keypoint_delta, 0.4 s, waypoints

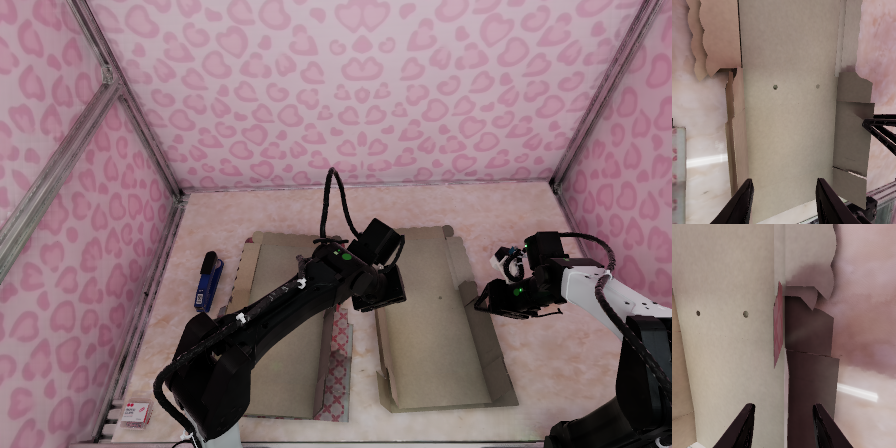R 297 829 419, -44 87 22, 89 45 3, 38. L 75 743 406, 41 88 25, 90 -44 6, 43. Camera 897, -4 78 63, 100 5 0

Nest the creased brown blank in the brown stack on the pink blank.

R500499499504502499496499498 L500500500504498500496502500
